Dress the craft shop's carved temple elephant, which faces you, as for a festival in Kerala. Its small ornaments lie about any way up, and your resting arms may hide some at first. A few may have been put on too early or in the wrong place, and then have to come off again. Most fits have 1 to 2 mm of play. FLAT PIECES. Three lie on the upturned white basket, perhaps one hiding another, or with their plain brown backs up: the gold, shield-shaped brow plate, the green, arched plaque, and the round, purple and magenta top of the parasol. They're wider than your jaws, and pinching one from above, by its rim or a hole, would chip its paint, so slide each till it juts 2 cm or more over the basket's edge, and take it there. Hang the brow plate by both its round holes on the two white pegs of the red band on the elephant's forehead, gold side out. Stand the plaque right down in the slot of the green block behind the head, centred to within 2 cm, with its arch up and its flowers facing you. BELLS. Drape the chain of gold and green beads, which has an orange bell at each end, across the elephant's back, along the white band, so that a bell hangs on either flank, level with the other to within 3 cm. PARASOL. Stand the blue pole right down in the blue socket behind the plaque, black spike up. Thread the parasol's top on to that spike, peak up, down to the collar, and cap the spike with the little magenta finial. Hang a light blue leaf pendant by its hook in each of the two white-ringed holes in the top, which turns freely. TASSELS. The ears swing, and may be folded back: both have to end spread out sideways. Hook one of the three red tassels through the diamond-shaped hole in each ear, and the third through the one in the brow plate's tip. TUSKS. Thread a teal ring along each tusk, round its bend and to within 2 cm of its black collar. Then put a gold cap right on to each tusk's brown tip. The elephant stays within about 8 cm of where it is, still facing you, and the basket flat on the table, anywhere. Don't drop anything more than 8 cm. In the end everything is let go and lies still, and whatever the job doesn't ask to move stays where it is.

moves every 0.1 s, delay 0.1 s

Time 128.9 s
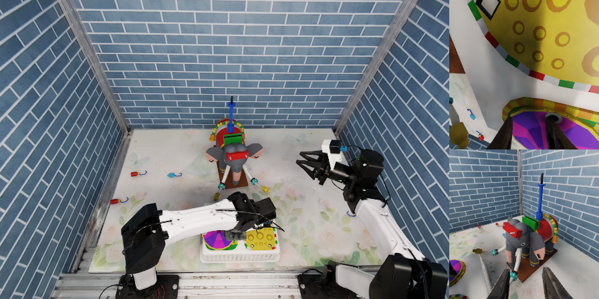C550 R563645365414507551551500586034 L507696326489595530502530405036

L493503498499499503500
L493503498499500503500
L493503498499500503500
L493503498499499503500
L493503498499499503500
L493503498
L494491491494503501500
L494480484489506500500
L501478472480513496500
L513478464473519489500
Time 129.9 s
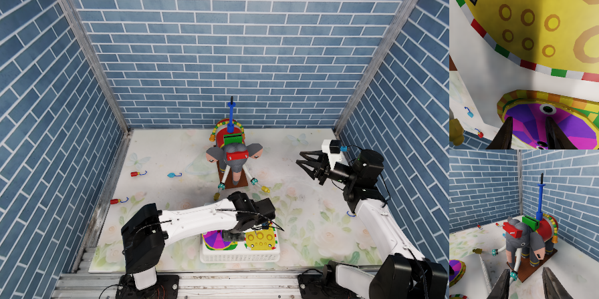C550 R563645365414507551551500586034 L505694322486596523498523403036

L521479459468524481500
L525477457465526475500
L524482465469523473500
L522487473473520473500
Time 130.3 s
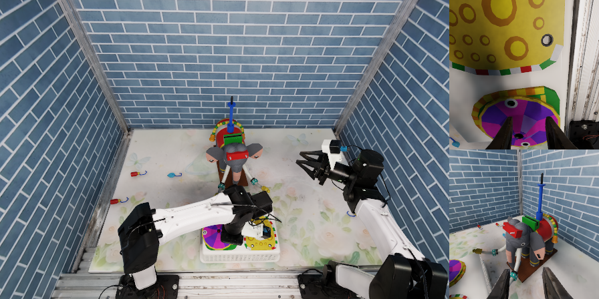C550 R563645365414507551551500586034 L508692313499600493481493402036

L518493482480516477500
L516496487485512480500
L514495493491508484500
L512495496494506487500
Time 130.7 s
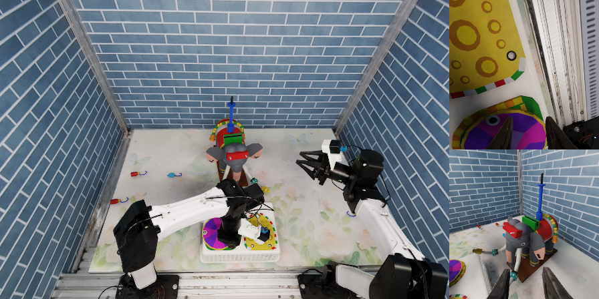C550 R563645365414507551551500586034 L509693309509596475471479407036

L511494498496504489500
L510493498498503490500
L510493498498503491500
L510493498499502491500
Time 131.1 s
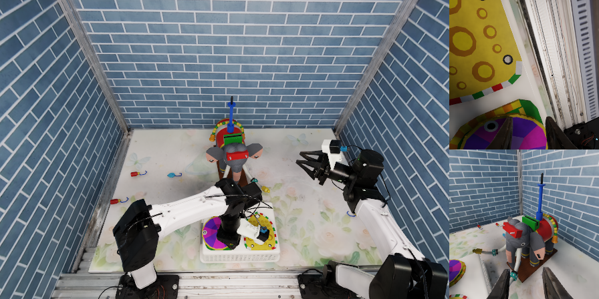C550 R563645365414507551551500586034 L509693309510596473469477408036

L510492498499502491500
L510492499499502491500
L509492499500502492500
L506492500500501494500
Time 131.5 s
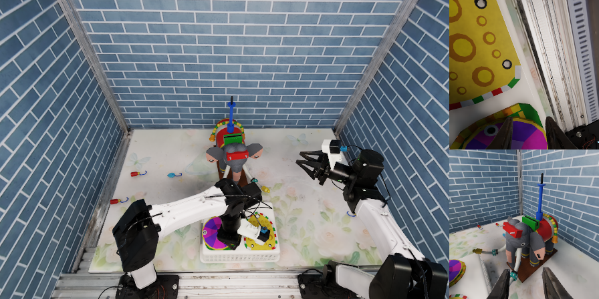C550 R563645365414507551551500586034 L511693309514595472467478408036

L504495500500501497500
L501498500
hold
hold
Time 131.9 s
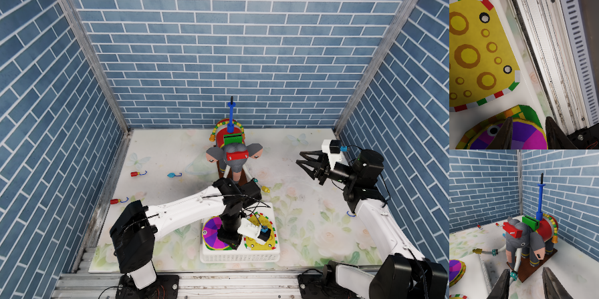C550 R563645365414507551551500586034 L511691308517594471465478409036

L501510502
L503520504
L500523502499499502500
L498523500499499503500
L499513500499500502500
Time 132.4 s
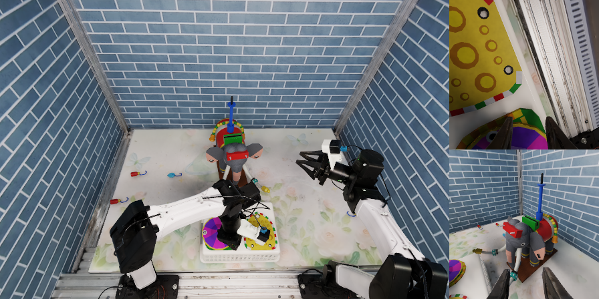C550 R563645365414507551551500586034 L511695309517594471465478409036

L500506500500500501500
L501503500
L500503500
L500503500
L500503500
L500503500
L500503500
L500503500
L500503500
L500503500
L500503500
L500503500
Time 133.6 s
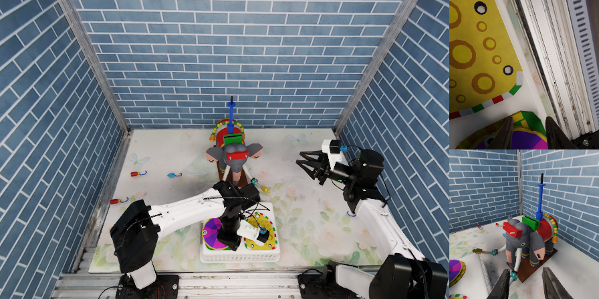C550 R563645365414507551551500586034 L511696309517594471465478409036

L500502500
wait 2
L498503501
L496505502499498502500
L491506501498497504500
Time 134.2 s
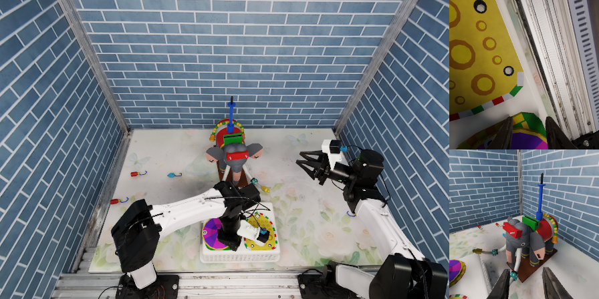C550 R563645365414507551551500586034 L511696309517594471465478409036

L485506500496497506500
L482505502496496507500
L479504503496495507500
L477504502495494508500
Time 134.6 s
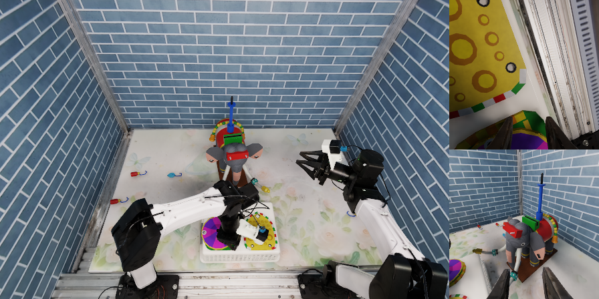C550 R563645365414507551551500586034 L510697310517594470468476408036

L476504501495494509500
L474504501495494510500
L473503500495495511500
L474502501496495510500
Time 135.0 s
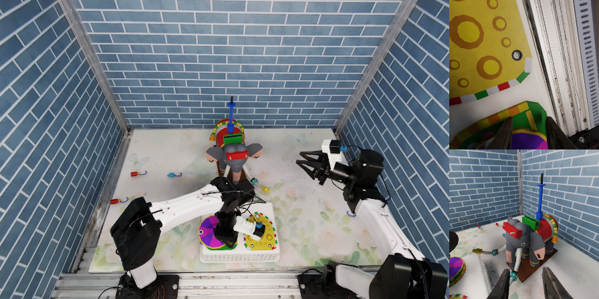C550 R563645365414507551551500586034 L507697311516593468473473408036

L475500502496495510500
L479497501497496508500
L484493500499498506500
L488486498499499505500
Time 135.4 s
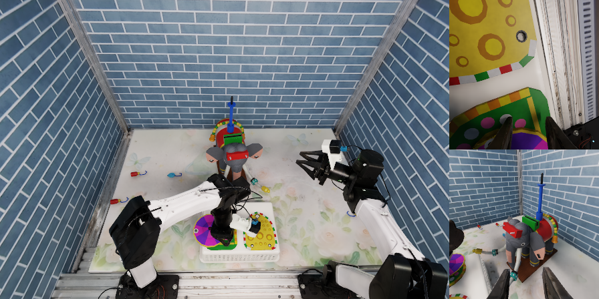C550 R563645365414507551551500586034 L504696312513593466477470407036

L490480497499499504500
L494478500500499502500
L496481501501499501500
L496486500
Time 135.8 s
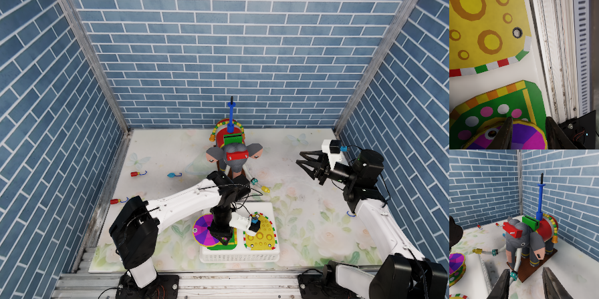C550 R563645365414507551551500586034 L503692312512593466478469407036

L495490500
L495492500
L495492500
L496492500
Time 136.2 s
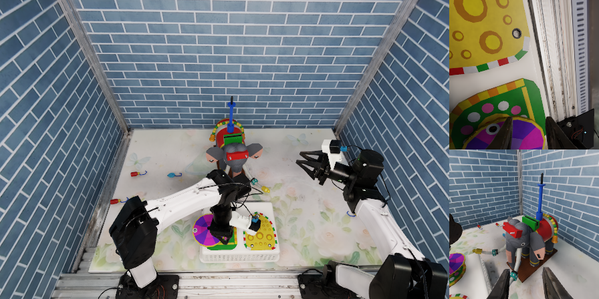C550 R563645365414507551551500586034 L503692312511593466478469408036

L496492500
L497493500
L497495500
L498496500
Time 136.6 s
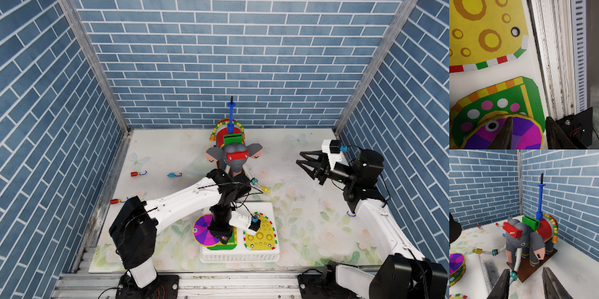C550 R563645365414507551551500586034 L502691312510594466478469407036

L499497501
L500498501
hold
hold
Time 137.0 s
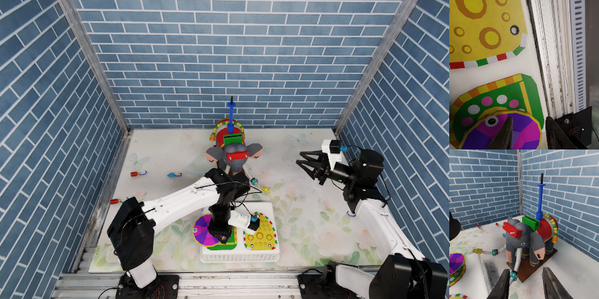C550 R563645365414507551551500586034 L502690312511594467479470407036

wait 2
L498490498491490498540
L495479496483480497540
L485474497474466494537
L477473496469459492517
